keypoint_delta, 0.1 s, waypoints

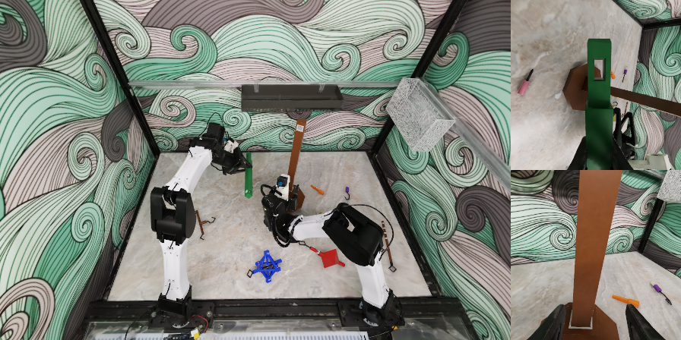R 140 728 549, 43 4 90, 89 -15 -42, 57. L -26 677 598, 72 66 21, 66 -75 7, 20. Camera 876, 0 76 65, 100 -1 0

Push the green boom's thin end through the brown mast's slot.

R496474494485484503497503504 L525465496506480506537455510
